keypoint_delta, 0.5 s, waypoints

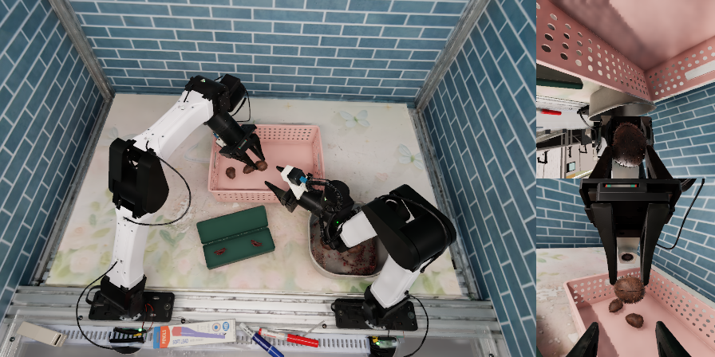R 35 727 454, -80 2 60, 58 -21 79, 48. L -11 703 486, 61 74 -28, 58 -18 79, 29. Camera 877, 2 85 53, 100 -2 0

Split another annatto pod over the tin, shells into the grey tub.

R480492518497501497503500504 L500500500494502492506498508
